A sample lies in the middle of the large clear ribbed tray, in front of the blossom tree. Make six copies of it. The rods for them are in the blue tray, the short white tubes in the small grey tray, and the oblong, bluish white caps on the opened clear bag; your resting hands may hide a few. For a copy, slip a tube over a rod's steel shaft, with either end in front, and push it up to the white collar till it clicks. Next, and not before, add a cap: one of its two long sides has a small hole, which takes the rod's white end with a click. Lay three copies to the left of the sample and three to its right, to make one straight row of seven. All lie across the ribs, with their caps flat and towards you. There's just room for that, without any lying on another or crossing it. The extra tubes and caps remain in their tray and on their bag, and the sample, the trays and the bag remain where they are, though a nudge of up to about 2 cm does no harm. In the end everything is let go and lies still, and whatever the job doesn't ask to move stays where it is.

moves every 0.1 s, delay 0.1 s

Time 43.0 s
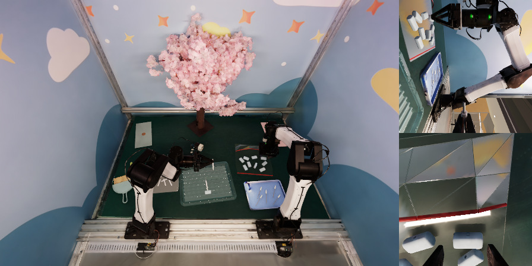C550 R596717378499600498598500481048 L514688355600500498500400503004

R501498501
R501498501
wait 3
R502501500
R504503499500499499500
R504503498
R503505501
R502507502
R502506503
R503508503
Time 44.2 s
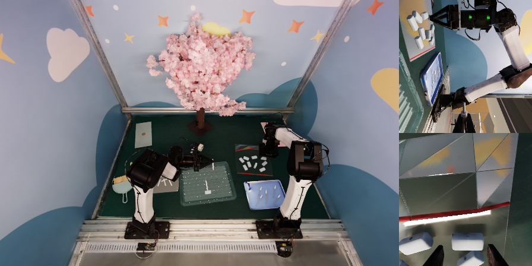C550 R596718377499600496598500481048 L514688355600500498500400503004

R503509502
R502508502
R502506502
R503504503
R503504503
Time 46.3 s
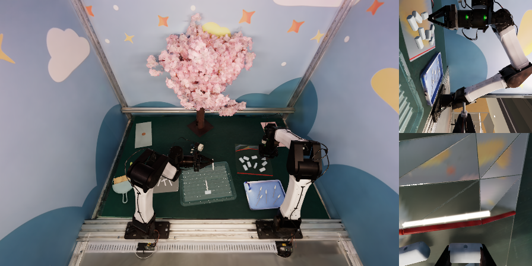C550 R596721378499600498598500482030 L514688355600500498500400503004

R493466495500499506505
R485459493501499512500
R465455479502498523500
R446451469502497532500
R431452460502496539500
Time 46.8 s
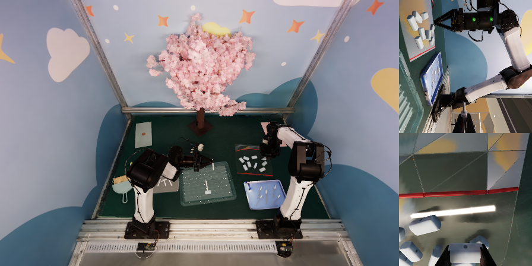C550 R593713374488599495598511483030 L514688355600500498500400503004

R422458454501495543500
R418465453500494545500
R415466454501494546500
R414465457503494546500
R415463460506495547500
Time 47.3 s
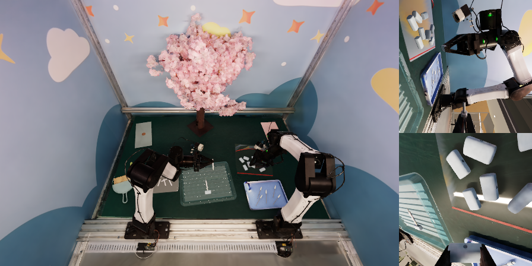C550 R571705357449586491586549484030 L514688355600500498500400503004

R416461464507496547500
R417460466507497548500
R417459469508498549500
R419458471508498550500
R426455479509498547500
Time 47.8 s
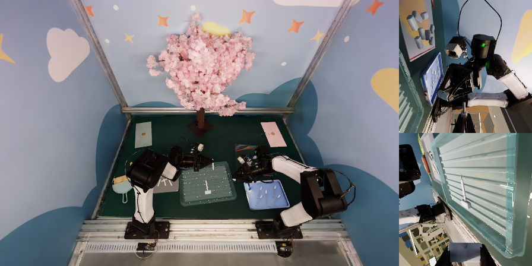C550 R538701335413548488550586488030 L514688355600500498500400503004

R428452486510498546500
R434452487511497543500
R435454482510495541500
R446455487508495536500
R457453494509495532500
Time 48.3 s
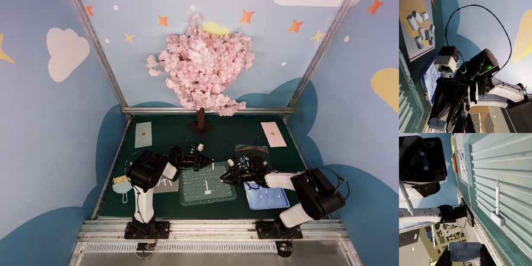C550 R523700335404526493526596488030 L514688355600500498500400503004

R468452498509496528500
R478455502510496524500
R486460503510497519500
R493465503510497514500
R495470500510497510500
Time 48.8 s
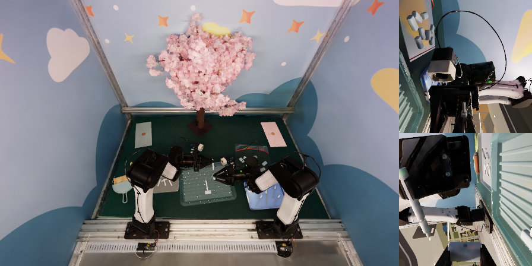C550 R515696337401508493509599488030 L514688355600500498500400503004

R496476499509497507500
R496481498507497505500
R496484498507497504500
R496484498507497504500
R496484498507497504500
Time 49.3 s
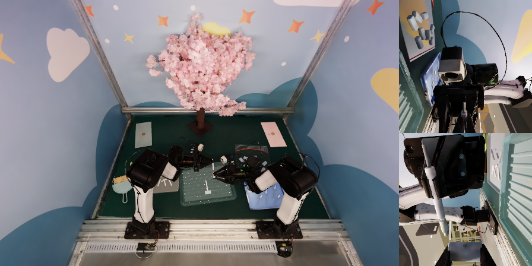C550 R515692337400503493504599491030 L514688355600500498500400503004

R497485498506497504500
R497488497505498503500
R499492497503498502500
R499495499
R500498500
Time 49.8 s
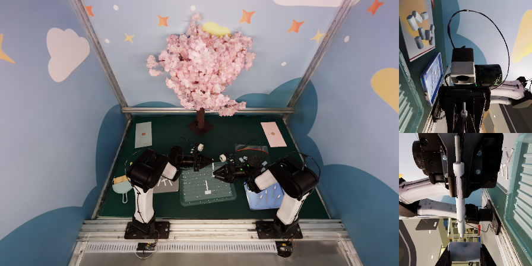C550 R514688337400500490501600496030 L514688355600500498500400503004

hold
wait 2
R500501504
R501501507
R501501507
R500503504
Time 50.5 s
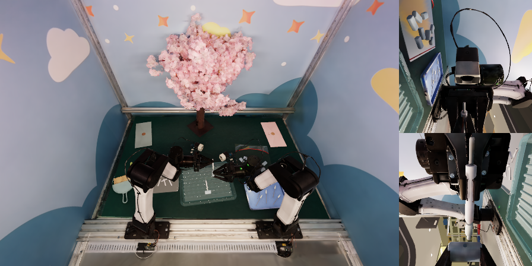C550 R513687337401500489500600498030 L514688355600500498500400503004

R501505503
R501506503
R501506503
R501506503
R501506503
R501506502
R501505502
R501504501
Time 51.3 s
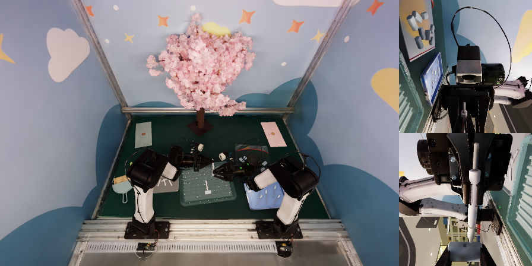C550 R513687338401500489500600498030 L514688355600500498500400503004

R501502501
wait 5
R501500500
hold
hold
hold
hold
R500500503500503500500
R499500506500505500500
R499500508500506500500
R499500509500507500500
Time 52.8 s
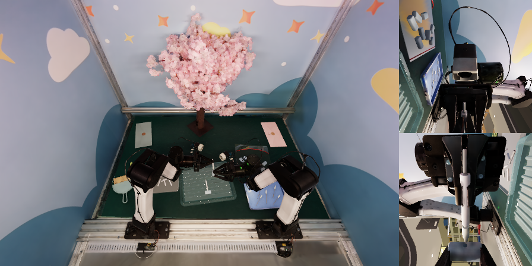C550 R514688339401500490501600496031 L514688355600500498500400503004

R500500511500508500500
R500500512500508500500
R500500510500507500500
R500500508500506500500
R500500507500506500500
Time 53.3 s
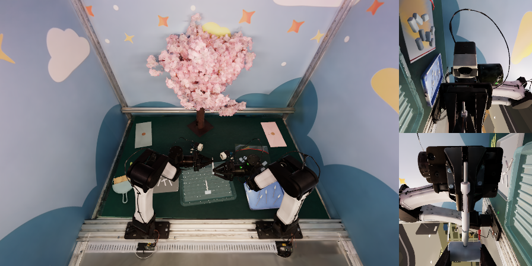C550 R514688341400500494500600497031 L514688355600500499500400503004

R500500507500505500500
R500500507500505500500
R500501506500505500500
R500500506500504500500
R500500504500503500500
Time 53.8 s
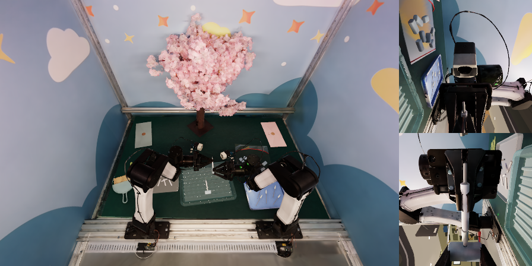C550 R513688342400500496500600497031 L513688356600500500500400503004

R500500503 L500501498
L500501498
hold
hold
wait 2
R502500499500500500516
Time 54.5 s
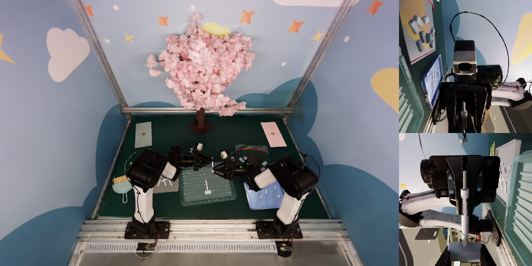C550 R513688343400500499500600497031 L513688356600500500500400503004

R503500499500500500516
R513500498500500500511
R523500496
R537498495501497501500 L499501504
R545494492503495502500 L497501505
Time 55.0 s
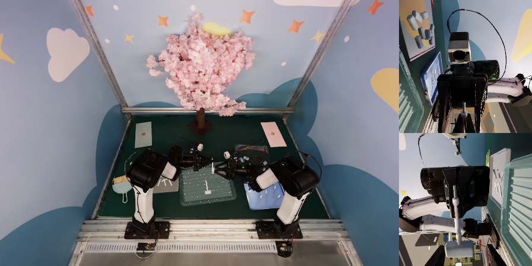C550 R517690345400502505501600494045 L513688355600500497500400503004

R542491487503492495500 L497504503499498507500
R534492482503490488500 L497507500499499514500
R537497475499489476500 L499511494498499527500
R546513473493490465500 L500515489498498536500
R562529469485494455500 L500527484494497545500
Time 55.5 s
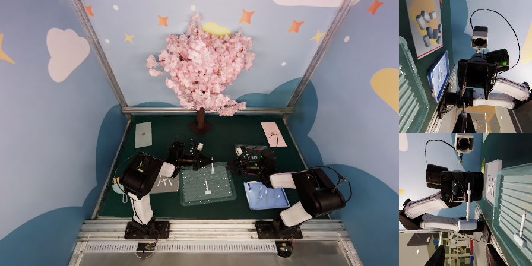C550 R532686347401510508510600501045 L513686355599511498511401501004

R577531459482496445500 L500543475490497553500
R589526449483497437500 L496550470488496560500
R599522438483496431500 L491549468489496563500
R605523428481495426500 L486545468490495564500
R608526420478494423500 L479543470492494562500
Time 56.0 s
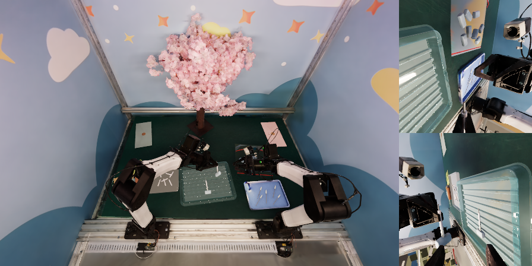C550 R546696352412544516543590490045 L521692351582557500557418504004

R606529416476495424500 L473548474491492561500
R599530419476497428500 L469553477491491561500
R579529432479498441500 L468546480492491556500
R560527451484501454500 L467536483495491550500
R540526466489502467500 L466526487496491542500
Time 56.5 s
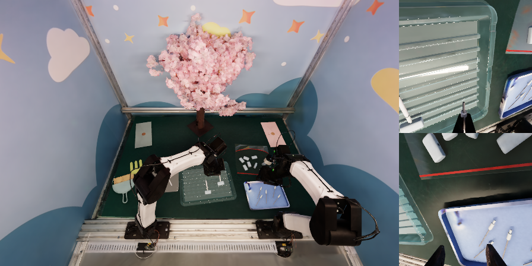C550 R579705334473596506593528477045 L524703344534594498594466508004

R526521476492502475500 L467519491497492535500
R514517487496502486500 L470519492498494526500
R506517494499502493500 L473521492498495519500
R501515495 L476520492498497514500
R497512495 L479519492497497511500
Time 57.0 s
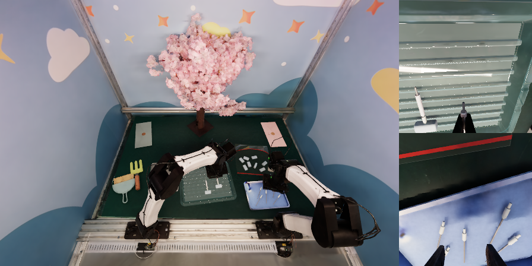C550 R588714328500600500597500476045 L521710344509600500599491513004

R495506496498501502500 L481517492497498510500
R494503495498500503500 L483514492497498509500
R494502493497500503500 L484512493497498509500
R494502491496500503500 L483511493497498509500
R494502491496500503500 L483511492497498509500
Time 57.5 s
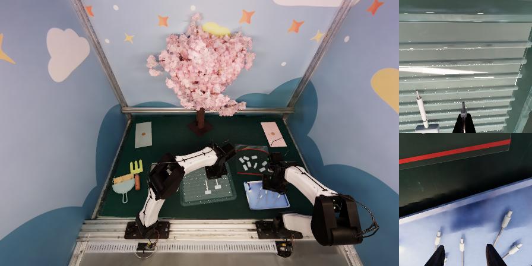C550 R589716329502600502597499475046 L520711343508600500599492514004

R494502491496500503500 L483510493497498509500
R494501491496500503500 L484509493497498508500
R494501492497500503500 L488506494498499507500
R496500494497500502500 L492502495499500504500
R497500496 L496500497
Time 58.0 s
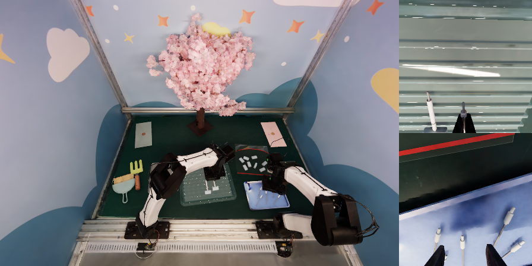C550 R588716328501600500597499475046 L517714342502600498599498515004

R498499498 L499499498
R499499500 L501498499
L502498500
R500499502 L502498500
R501499502 L502498501
R501499502 L502498501
R500499502 L502498501
R500499502 L502498501
R500499502 L502498501
R500499502 L502498501
R500499502501500500471 L501501499
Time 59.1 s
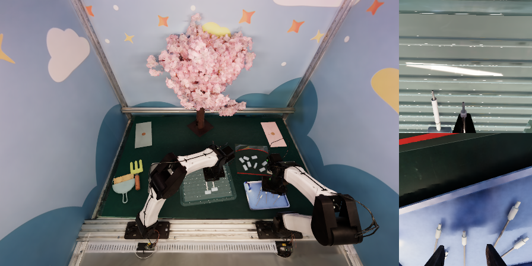C550 R588717326500600498597500475046 L516715341499600497599501515004

R500499502501500500471 L501504497
R500499502501500500484 L501504497
L501505498
L503505500
L502506501
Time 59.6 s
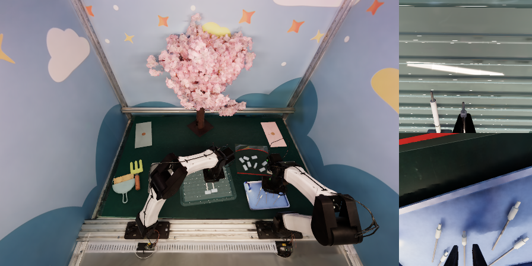C550 R588717326500600498597500475017 L515716340499600497599502514004

L501507500
L501508500
L501507500
L502504501
L502503501
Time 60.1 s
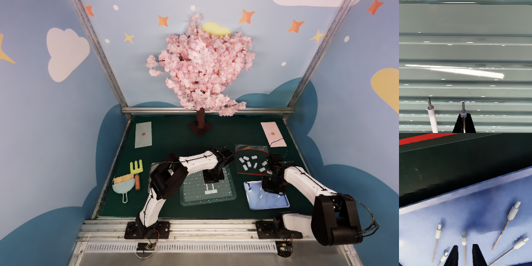C550 R588717326500600498597500475017 L515718340500600497599501514004

L501502501
L501502500
L501502500
L500502500
L500502500
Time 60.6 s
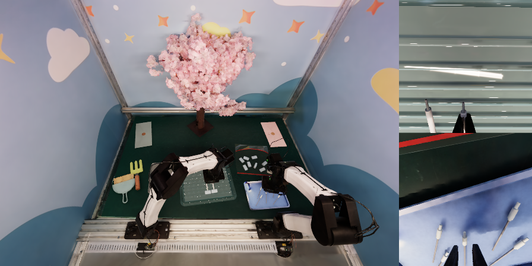C550 R588716327500600498597500475017 L516719340500600498599500514004

hold
hold
hold
L500501500499500500513
L500501500499501500513
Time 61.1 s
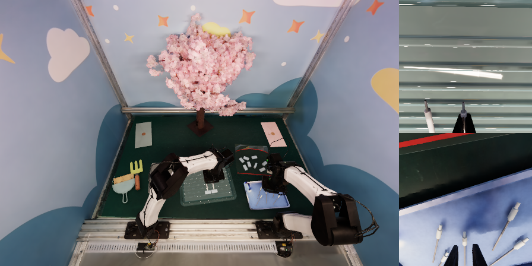C550 R588716327500600498597500475017 L516719340501600498599500515006

L500501500499501500508
hold
hold
hold
L500493500
L499486500
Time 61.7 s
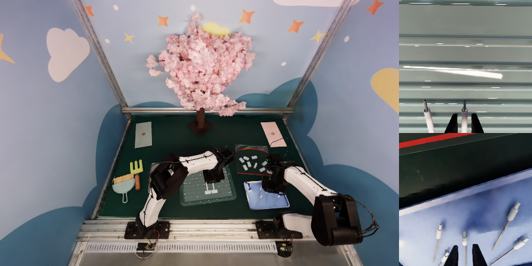C550 R587716327500600498597500475017 L516719340501600497599500515016

L500473501
L500462502
L491458502501498500500
L479457500501495500500
L451462499501490500500
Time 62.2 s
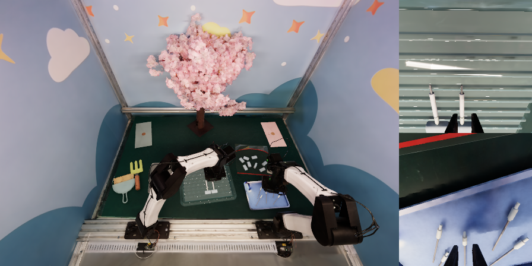C550 R587716327500600498597500475017 L516712340500600497599501515016

L428466502502486500500
L410478501501483500500
L410487502502483500500
L415498502503485499500
L419503504504487499500
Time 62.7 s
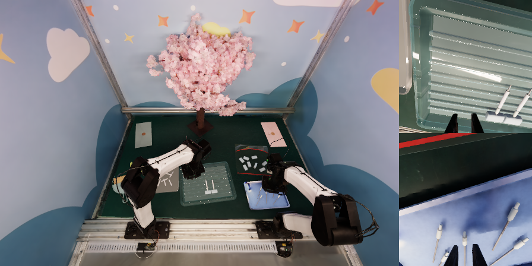C550 R587716327500600498597500475017 L486705340499600495594503535016

L430508507505489498500
L439510508506491499500
L458512508506495499500
L471513508506497499500
L485514508506500499500
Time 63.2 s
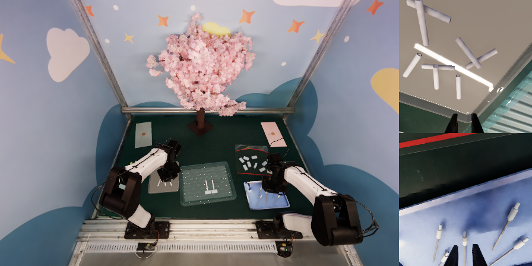C550 R587716327500600498597500475017 L458710340500600494585503553016

L493515508506501499500
L498511508506501500500
L499508508505501500500
L499504507504500500500
L498503505503500501500
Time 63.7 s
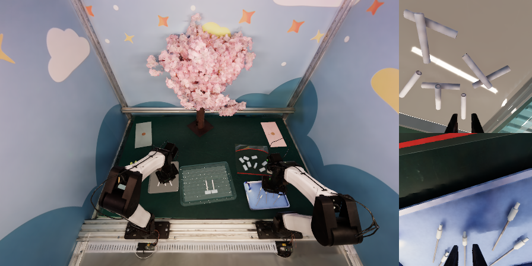C550 R587716327500600498597500475017 L457715342502600497585500552016

L497502503
L497501501
L497501501
L497501501
L497500501
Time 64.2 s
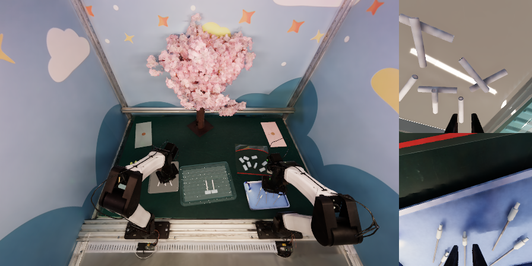C550 R587716327500600498597500475017 L457716342502600498585499552016

L497500501
L498499501
hold
hold
hold
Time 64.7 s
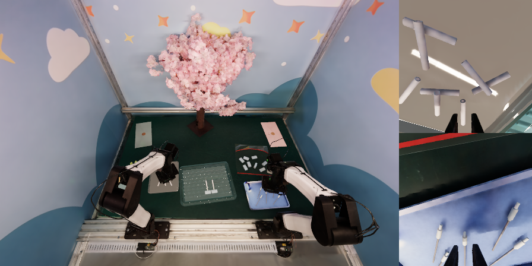C550 R587716327500600498597500475017 L456716342500600499585500552016

R500504500 L499502501
R499506500500499500500 L498505501500501499500
R499508500 L497506501
R499510498 L499507501
R499513496 L501509501
R500515493497499500500 L502509500
R500516490496499500500 L501509498
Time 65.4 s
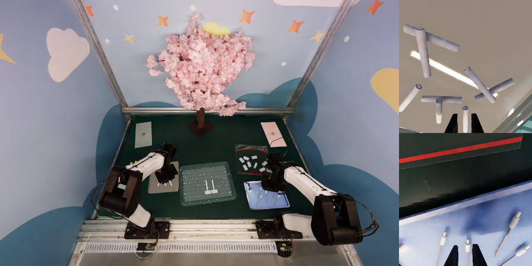C550 R587717329500600502597501475017 L455718343501600500586499552016

R500513490496499500500 L501507498
R500510491496499500500 L501505499
R500509491496499500500 L502504500
R500509490496499500500 L502503499
R500509490496499500500 L501503499
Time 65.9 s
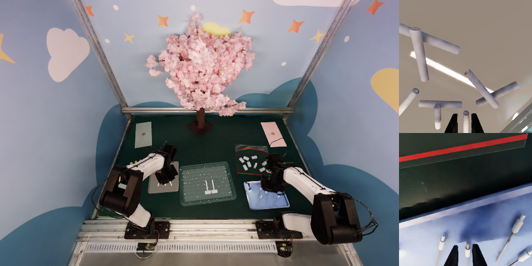C550 R587718329500600502597501475017 L455719343501600500586499552016

R500508491496499500500 L501503499
R500504495 L501503499
R500502498 L501502499
hold
hold
